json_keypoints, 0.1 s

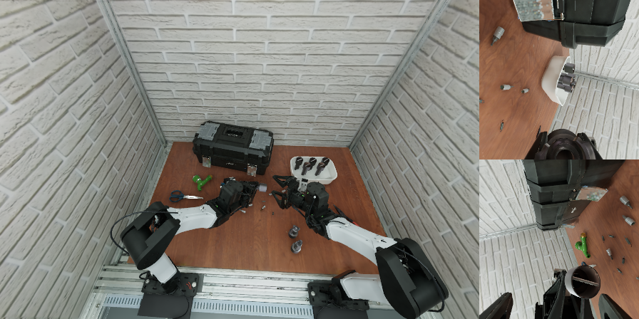R 344 -80 189, 66 71 -25, -31 -4 -95, 80. L 357 2 154, 73 -58 -36, 34 -14 93, 24. Camera -93 37 870, 64 5 -77, 6 -100 -1
{"right": {"points": [264.3, -164.4, 219.3, 359.3, -77.4, 236.7, 328.4, -81.8, 142.1]}, "left": {"points": [268.8, 71.9, 197.0, 364.4, -0.6, 174.6, 349.3, 5.4, 133.8]}}

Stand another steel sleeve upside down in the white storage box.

{"right": {"points": [256.7, -158.6, 222.5, 351.5, -72.7, 245.6, 321.3, -72.0, 150.1]}, "left": {"points": [279.1, 75.2, 215.8, 375.3, 5.4, 195.9, 369.2, 5.3, 176.9]}}
